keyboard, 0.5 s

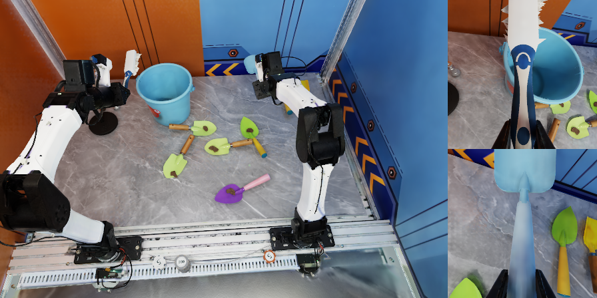R 157 731 735, -3 74 68, 95 -19 25, 23. L -317 616 594, 24 63 74, 96 -28 -7, 22. Camera 878, 0 85 53, 100 0 0

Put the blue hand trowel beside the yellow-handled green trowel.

R> d22 f42 w1 k4 e8 j5 x23 L> x22
